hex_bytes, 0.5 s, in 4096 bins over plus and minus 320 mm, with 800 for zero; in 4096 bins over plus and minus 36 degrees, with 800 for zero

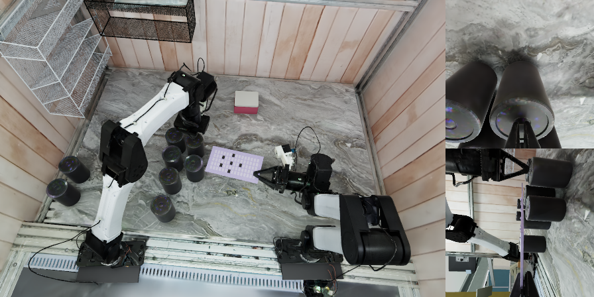R 117 747 332, -97 9 24, 11 99 8, 1. L -89 760 479, -1 100 -2, 96 0 -28, 5. Camera 871, 1 87 49, 100 -1 0

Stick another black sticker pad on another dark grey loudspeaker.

800800800800800800FFF7FF7FF8047F17F2806C99
